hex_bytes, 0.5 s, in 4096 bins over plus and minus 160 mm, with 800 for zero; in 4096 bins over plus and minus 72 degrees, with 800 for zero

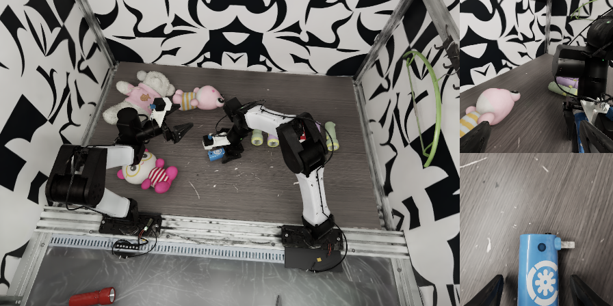R -13 898 478, -46 87 -19, -32 3 95, 65. L -145 742 539, 84 9 53, 54 0 -84, 87. Camera 918, 2 88 47, 100 -2 0

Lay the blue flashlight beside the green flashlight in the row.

8017FC7FF7F78057FDCD0800800800800800800006
